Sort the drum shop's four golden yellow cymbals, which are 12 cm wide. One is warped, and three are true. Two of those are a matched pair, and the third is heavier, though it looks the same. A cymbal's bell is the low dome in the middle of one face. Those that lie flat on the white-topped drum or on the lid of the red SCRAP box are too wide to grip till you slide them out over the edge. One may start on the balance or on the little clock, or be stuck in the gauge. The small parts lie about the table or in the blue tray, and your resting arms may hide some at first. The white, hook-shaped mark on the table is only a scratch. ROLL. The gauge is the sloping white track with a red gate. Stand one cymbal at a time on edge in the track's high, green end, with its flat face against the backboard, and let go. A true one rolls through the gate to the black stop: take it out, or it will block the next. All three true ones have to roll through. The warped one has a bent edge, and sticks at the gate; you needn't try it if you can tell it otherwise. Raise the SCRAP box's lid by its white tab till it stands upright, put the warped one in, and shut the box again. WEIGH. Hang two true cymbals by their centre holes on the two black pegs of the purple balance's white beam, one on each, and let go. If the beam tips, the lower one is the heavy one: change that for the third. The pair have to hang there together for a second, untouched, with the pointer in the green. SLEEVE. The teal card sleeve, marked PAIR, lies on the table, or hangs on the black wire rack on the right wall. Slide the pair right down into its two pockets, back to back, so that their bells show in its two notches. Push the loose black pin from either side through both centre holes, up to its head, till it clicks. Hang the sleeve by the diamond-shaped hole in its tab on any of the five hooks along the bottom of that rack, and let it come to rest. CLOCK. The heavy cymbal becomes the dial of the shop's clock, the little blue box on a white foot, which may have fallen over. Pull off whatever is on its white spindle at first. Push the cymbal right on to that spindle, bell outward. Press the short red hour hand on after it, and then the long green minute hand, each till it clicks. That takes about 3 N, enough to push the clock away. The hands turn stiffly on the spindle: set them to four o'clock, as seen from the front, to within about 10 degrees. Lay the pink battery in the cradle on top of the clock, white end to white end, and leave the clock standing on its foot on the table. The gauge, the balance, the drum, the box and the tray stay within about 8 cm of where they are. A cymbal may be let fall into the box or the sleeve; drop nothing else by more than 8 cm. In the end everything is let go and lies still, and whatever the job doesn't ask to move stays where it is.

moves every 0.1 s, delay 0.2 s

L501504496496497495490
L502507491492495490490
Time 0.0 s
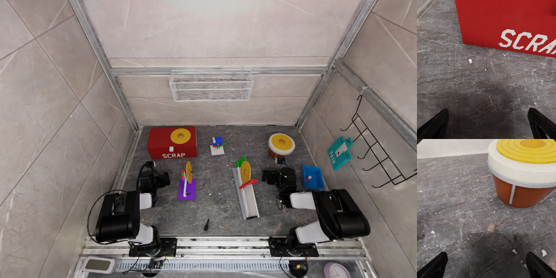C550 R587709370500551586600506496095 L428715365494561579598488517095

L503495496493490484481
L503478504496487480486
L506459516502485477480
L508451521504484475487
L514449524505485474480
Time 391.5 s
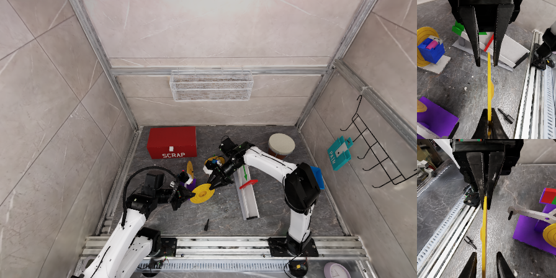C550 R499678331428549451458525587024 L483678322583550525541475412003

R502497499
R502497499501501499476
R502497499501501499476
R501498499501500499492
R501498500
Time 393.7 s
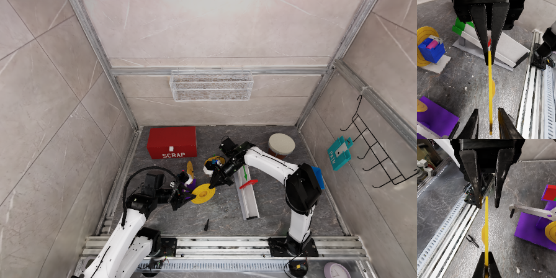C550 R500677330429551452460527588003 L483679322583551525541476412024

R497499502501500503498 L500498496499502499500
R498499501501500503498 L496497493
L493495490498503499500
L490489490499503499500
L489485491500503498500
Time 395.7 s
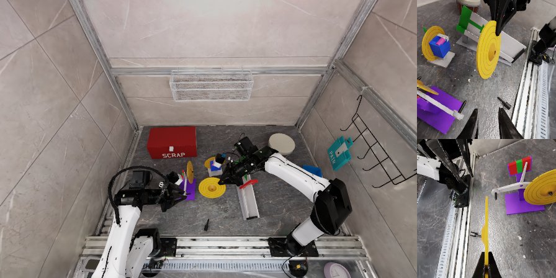C550 R512671333424562479508540591003 L474673320582551525541477412024

R528502524495531482498
R529503525495531482498
R529501526495531482498
R528497527497531483498
R527492529498531484498
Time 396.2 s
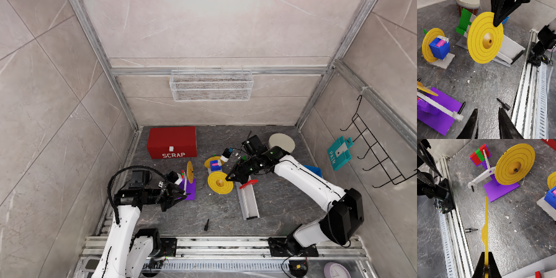C550 R520670337431573495539542582003 L474672320583550525541476412024

R528491530499531484498
R529491531499532484498
R529493531499532483498
R529495531498532483498
R528497532498532482498
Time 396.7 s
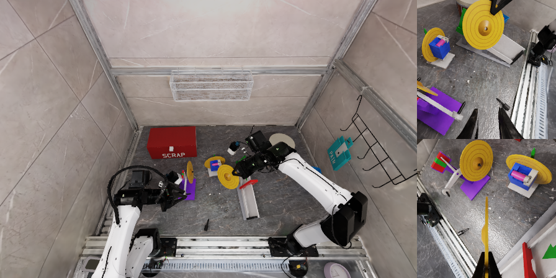C550 R528667343446584511571538560003 L474672320583550525541476412024

R528501533497532481498
R527503533496531481498
R526502532496530481498
R522501536498526484498
R519500539500522486498
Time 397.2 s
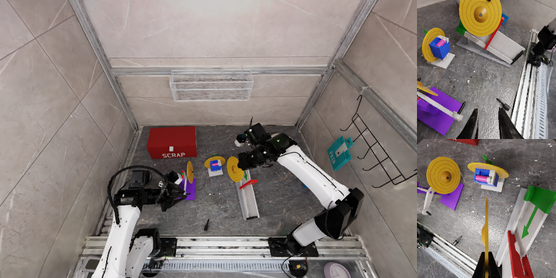C550 R534664350463591519589529535003 L474672320583550525541476412024

R515500539502516490498
R512500537504511492498
R513506533506507494498
R515510531507504495498
R519516528506504494498
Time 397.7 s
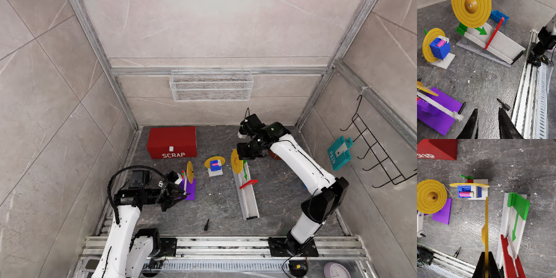C550 R536662360473594522595524519003 L474672320583550525541476412024

R520519525505503494498
R519517522504502494498
R517512520505502494498
R515509519505502495498
R513508517505502495498
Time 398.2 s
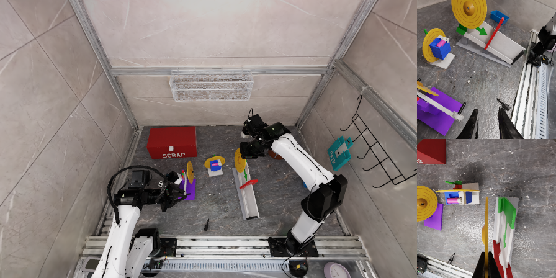C550 R541668365475594522596522516003 L474672320583550525541476412024

R513507515504502495498
R514506515504502495498
R514506514504503495498
R514506513503503495498
R511505512504502495498
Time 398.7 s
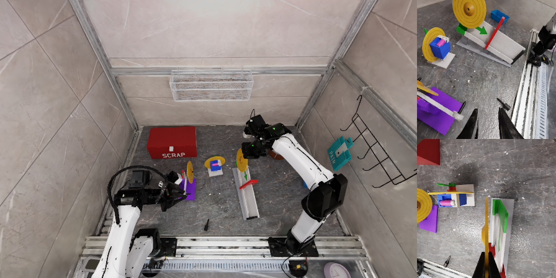C550 R544670366476595522597521515003 L474673320583551525541476412024

R510502512504502496498
R509502511504502496498
R508501512504502496498
R508501511504502496498
R508501511504502496498
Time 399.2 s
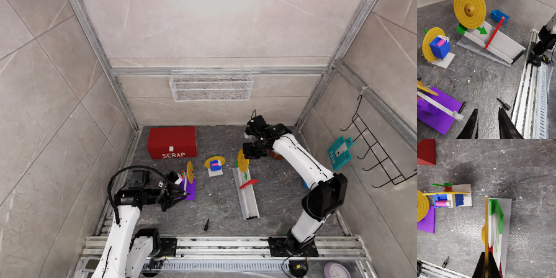C550 R545671366477595522597521514003 L474673320583551525541476412024

R507501510504502496498
R506501508503501496498
R504501506502501497498
R503502503
R501502502
R500502501
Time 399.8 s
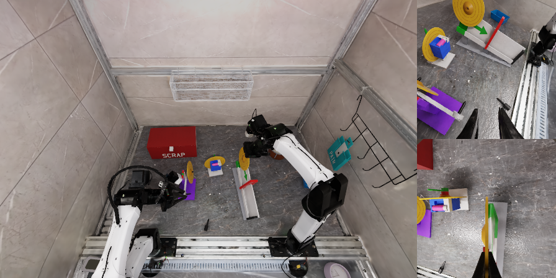C550 R546671368479594525597518514003 L474673320583551525541476412024

hold
hold
hold
hold
hold
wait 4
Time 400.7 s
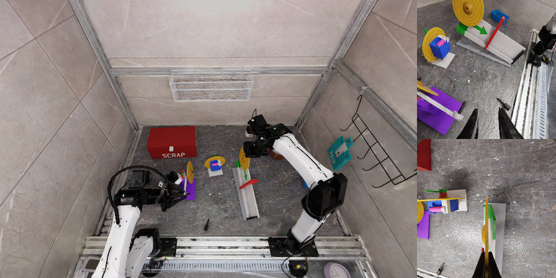C550 R547671369480595526598517513003 L474673320583551525541476412024

hold
R499500501
R499500502501499500498
R500503504
R502504505
R502508505
R503511504
R500513503
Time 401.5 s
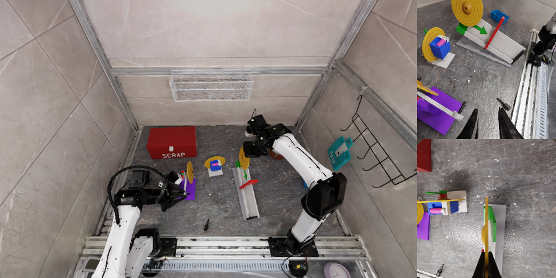C550 R547672370480594526598517514003 L474673320583551525541476412024

R499513503
R497513503
R496512502
R495511501
R496510500500499500498
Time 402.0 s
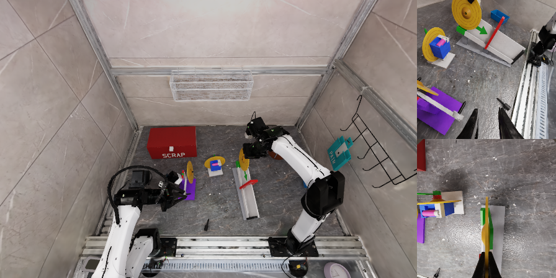C550 R547676371480595526598517514003 L474673320583551525541476412024

R498508499
R498506498
R498504498
R499503498
R499502498499499499521
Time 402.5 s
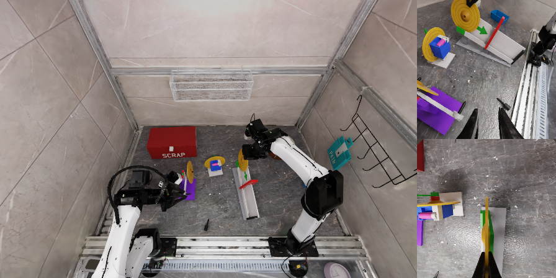C550 R546679371480594526598517514003 L474673320583551525541476412024

R499502498499499499521
R499502498499499499515
R499502498
R499502498
R499502498
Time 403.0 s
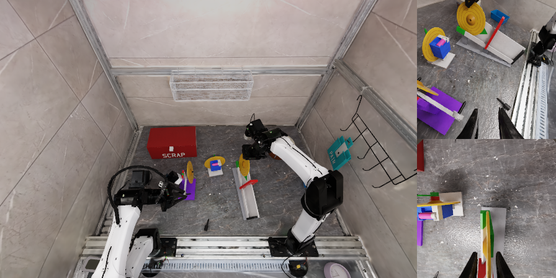C550 R546679371480594526598517514023 L474673320583551525541476412024

R500501498
hold
hold
hold
R502500497499500499500
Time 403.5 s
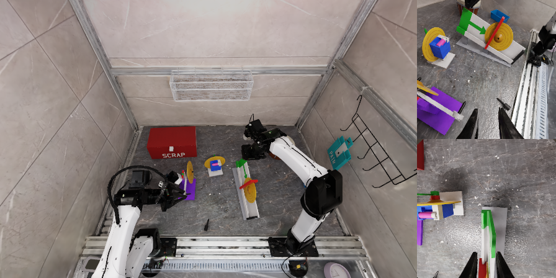C550 R546680371480594526597517515023 L474673320583551525541476412024

R503501495498500499500
R505495491497500498500
R507489488496500498500
R507479492499501500500
R505469497503501501500
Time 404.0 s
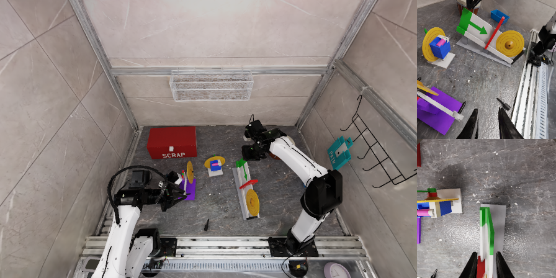C550 R547680369482596522598515514023 L474673320583551525541476412024

R504472501504501502500
R503477501504501502500
R503483500503501502500
R503486499503501502500
R502486500503501502500
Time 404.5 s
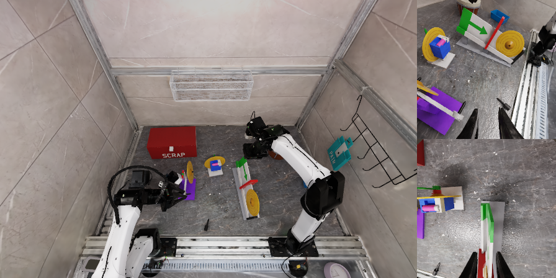C550 R547675368482596523598515514023 L474673320583551525541476412024

R502486501503501502500
R502486501503501502500
R502486501504501502500
R501488500503500502500
R501491500
R501495501
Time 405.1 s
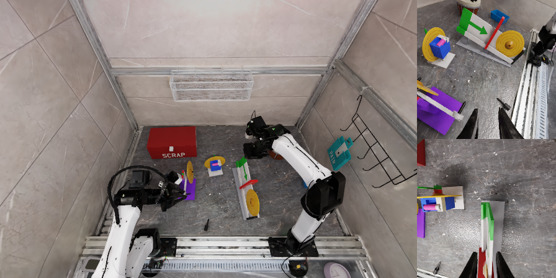C550 R547673368481595524598516515023 L474673320583551525541476412024

hold
hold
hold
hold
hold
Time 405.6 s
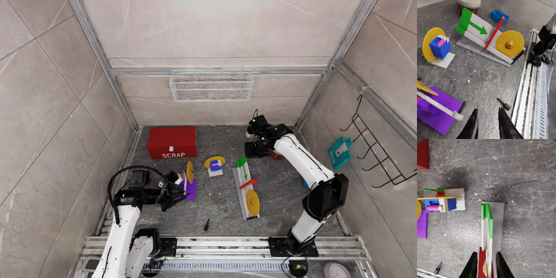C550 R548671368481595525598516515023 L474673320583551525541476412024

R506501503501504498500
R512501506501508496500
R525502513502515493507
R536502519503521490507
R543502522504525489507
R546504523504527488500
R534507517502521490500
R535508517502521490500
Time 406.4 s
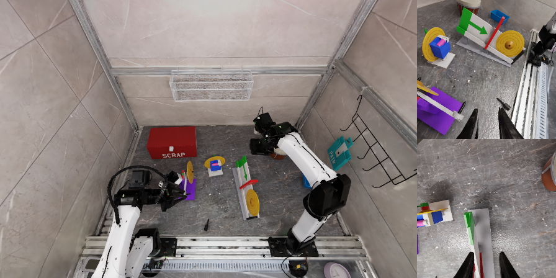C550 R560670374494594533600508495032 L474673320583551525541476412024

R538508517502522489500
R533508514501519491500
R537506514502521490508
R540505514503522489508
R533506511502518491500
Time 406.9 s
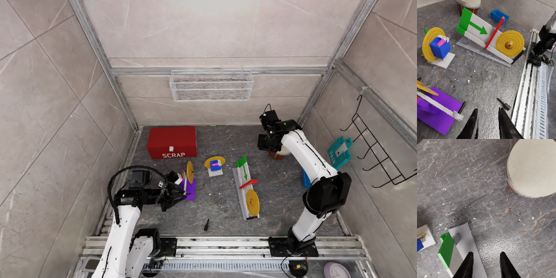C550 R572669379511593536596499474036 L474673320583551525541476412024

R537505511503520490500
R540504511503522489500
R533504510503519490500
R538503509503520489508
R542502507504522488508
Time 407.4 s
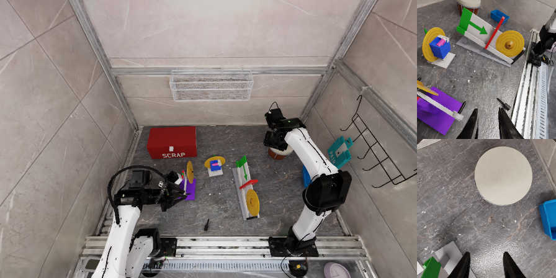C550 R585668383527589537588493453040 L474673320583551525541476412024

R535503507503518490500
R540502506504520489500
R542500505505521488500
R535501505504518490500
R538499504505520488507
